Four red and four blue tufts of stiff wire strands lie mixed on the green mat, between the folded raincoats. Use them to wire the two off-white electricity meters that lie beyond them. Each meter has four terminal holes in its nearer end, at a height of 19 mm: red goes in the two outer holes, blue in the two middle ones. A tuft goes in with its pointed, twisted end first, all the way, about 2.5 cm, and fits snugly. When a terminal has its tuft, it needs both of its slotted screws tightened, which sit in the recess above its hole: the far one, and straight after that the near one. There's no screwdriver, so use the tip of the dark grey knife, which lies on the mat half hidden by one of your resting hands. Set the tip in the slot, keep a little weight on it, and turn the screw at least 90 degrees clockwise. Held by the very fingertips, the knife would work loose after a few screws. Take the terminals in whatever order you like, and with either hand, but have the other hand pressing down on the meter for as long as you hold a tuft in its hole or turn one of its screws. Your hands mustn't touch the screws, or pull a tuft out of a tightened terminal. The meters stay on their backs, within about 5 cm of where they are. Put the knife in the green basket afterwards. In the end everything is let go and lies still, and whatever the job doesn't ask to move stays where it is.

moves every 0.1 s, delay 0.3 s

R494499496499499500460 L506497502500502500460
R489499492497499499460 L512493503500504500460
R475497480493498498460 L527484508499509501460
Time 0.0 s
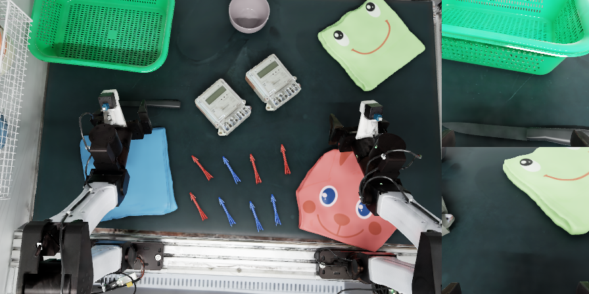C582 R589718304490552585599504509085 L441715311501547588600494503084

R462495470490497497472 L541474513499513502460
R452496461487497496481 L555463519501518502460
R451502454483499495495 L560461518500520503474
R453511450482502495500 L565474516498522504491
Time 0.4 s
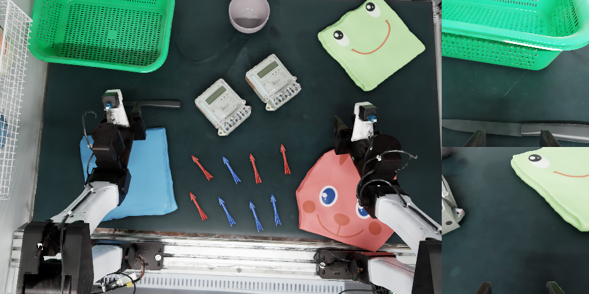C582 R579715299485555582599503516030 L449712313507549587600494495018

R456513451483504494500 L567483514496524504500
R462510458487506495500 L570496514495525505500
R466506464491507496500 L571507515494525505500
R479502475495509497500 L573511514494526505500
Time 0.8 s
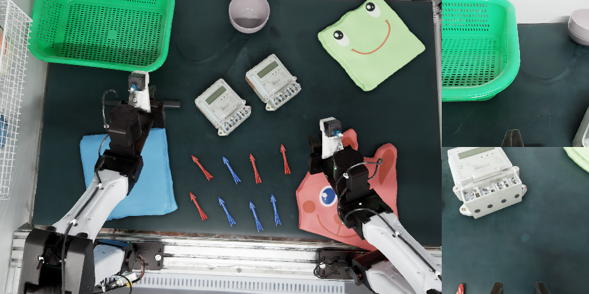C582 R560717285481566573597502524027 L466702319523547585597496476000

R488500484497509497500 L574508514495527505500
R499499495498509498500 L574504515497527504500
R503498500500507498500 L574502515498527504500
R504496503501506499500 L574505513497527504500
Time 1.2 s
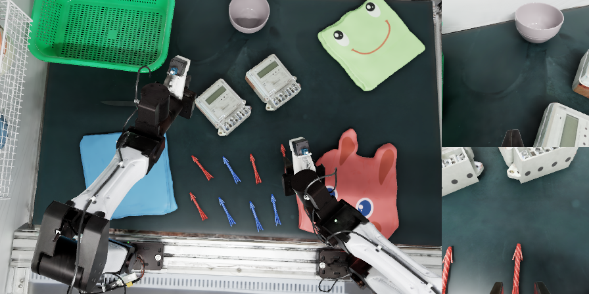C582 R548719274483573567597501524027 L489705325541554574588498452000

R503496503501504499500 L575507511496528505500
R501496503501503499500 L570508509496526505500
R501496503 L564509506496525504500
R500496502 L547510500495520504500
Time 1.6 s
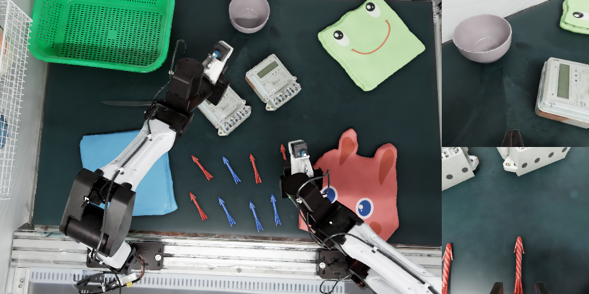C582 R549720273486573566598501519027 L515705334559556559571500430000

R500497501 L534510497495516504500
L518509493496511503500
L511506493497507502500
L507506493498505501500
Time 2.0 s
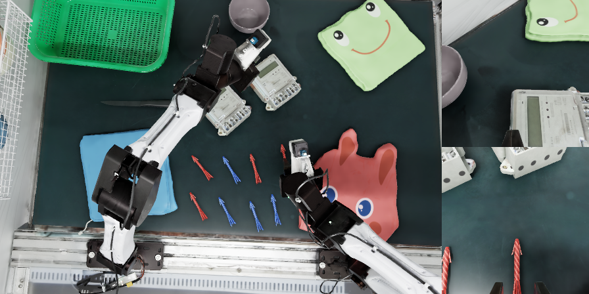C582 R549719274488573567598500518027 L529706337566558547559500419000

L507503495499504501500
L507502497500504500500
L507502497500503500500
L507501498
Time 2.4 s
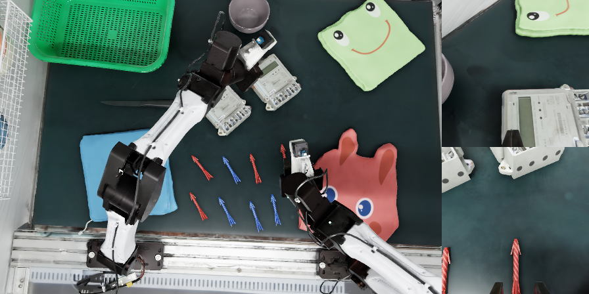C582 R549719274488573567598500517027 L530707336566560544556499417000

L505501498
L502500499
hold
hold
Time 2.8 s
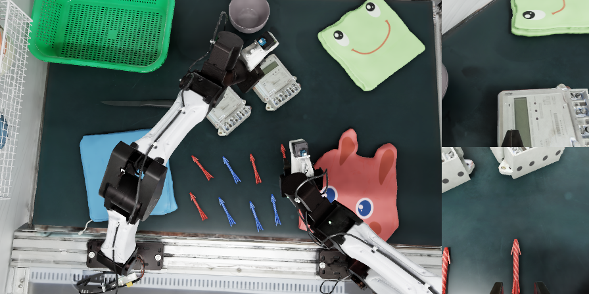C582 R549719274488573567598500517027 L532707335568560542554499416000

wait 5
R499505502 L500502501
R499510504 L500505501
R498522507 L501512500
R498531509 L502519499
R499535507 L503525498
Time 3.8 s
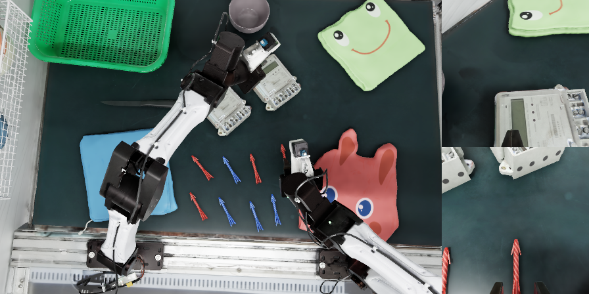C582 R549719274488573567598500517027 L532707335568560542553499415000

R501534505 L503530496
R501523504 L504528496
R501516503 L505525496
R502509502 L504520498
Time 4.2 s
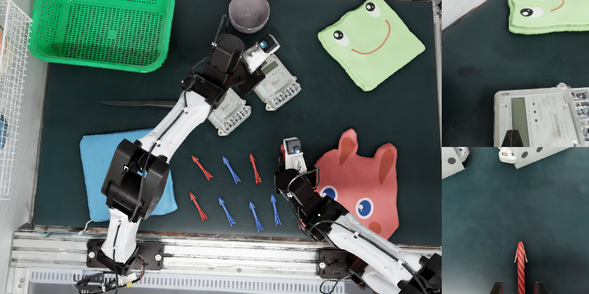C582 R548729276490574566599499517027 L532712335568561542553499415000

R503507500 L503517499
R505507498 L502515500
R507508497 L501514500
R507509496498499498500 L501513499
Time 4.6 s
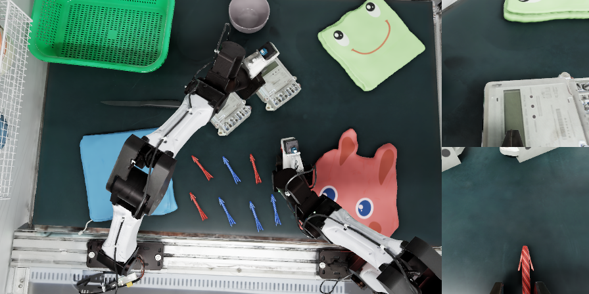C582 R546731278488572568599501517027 L533718334568561541552499415000

R508510495498499498500 L500513498
R506509496498499498474 L499512497
R504505497499499499474 L499513497
R502503498499499499490 L499513497
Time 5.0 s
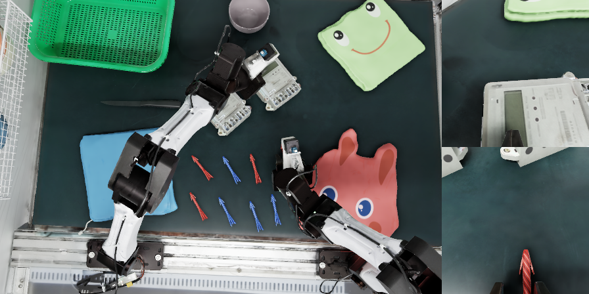C582 R547732277488572568598501517027 L533719335569559542552500415000

R502504497 L499513496
R502504497 L499513496498499501500
R502504497 L499513496497499501500
R502496497 L498513496497499502500
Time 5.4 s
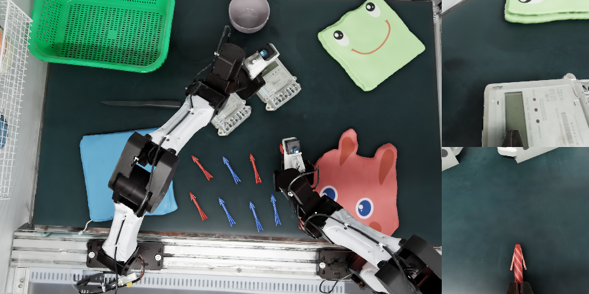C582 R547732278487571569598500518005 L534719335569559543552500415000

R502489497 L498512496497499502500
R507477503498497499496 L498512496497499502500
R511466512500494500496 L498512496496499502500
R523465533502485501496 L497512495496500502500
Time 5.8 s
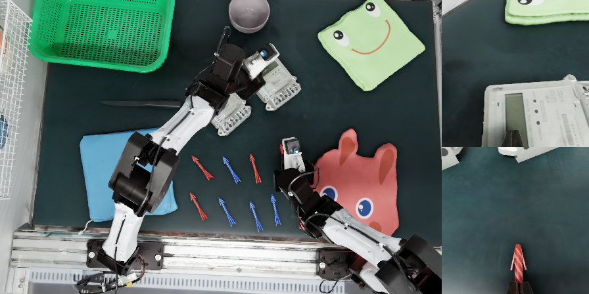C582 R548732276487573567598499519005 L534719335569557543553501415000

R529471547504475502496 L498511495496500502500
R533480554504467502496 L498511495496500502500
R527484555505459502496 L498511495497500502500
R506488550507461503496 L498511496497500502500
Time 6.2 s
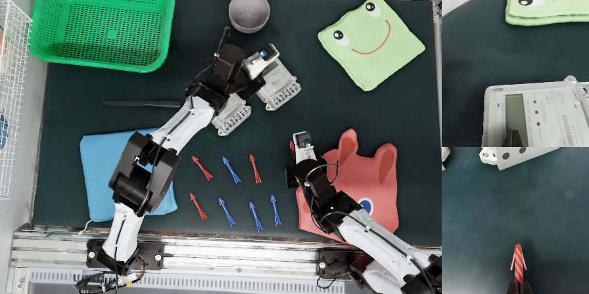C582 R559727284485575564597500523005 L534719335569557544553500415000

R493492544508466503496 L498510496497500502500
R478497531507474502496 L498510496497500502500
R476498528506483502496 L498510496497500502500
R481494527506490502496 L498509496497500502500
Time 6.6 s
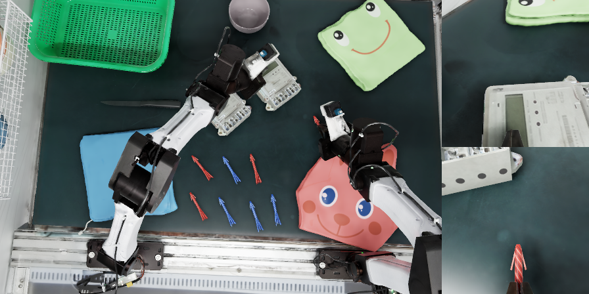C582 R571728301465575556587503550005 L534719335569557544553500415000

R485489528507495502496 L498509496497500502500
R487486526507496502496 L498509496497500502500
R488484523507497502496 L498509496497500502500
R490485518506497502496 L498509496497500502500
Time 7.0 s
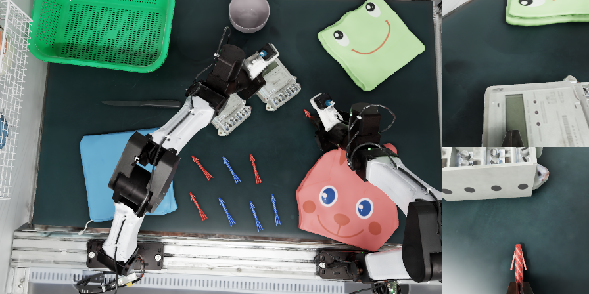C582 R568732306460575552582504557005 L534719335569557544553500415000

R490486514506497501496 L498509496497500502500
R491486512506498501496 L498509496497500502500
R491487511505498501496 L498509496497500502500
R492487512505498501496 L498509496497500502500
